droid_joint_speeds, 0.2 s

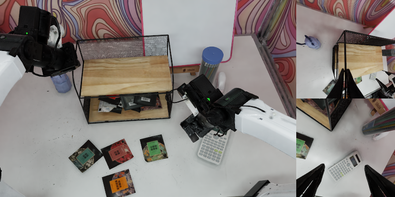R joints 34 74 53 -48 16 -4, 258 -187 115, 44 -4 -90, 50 -82 29, 93. L joints -13 91 91 -53 11 -21, 399 183 241, 52 -32 -79, 0 -93 37, 4. Camera -120 -1 790, 57 -3 -82, -6 -100 -1

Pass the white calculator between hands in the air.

[-0.55, 0.27, 0.28, -0.38, -0.30, 0.70, 0.00, 0.00, -0.01, -0.01, 0.00, 0.00, 0.00, 1.00]
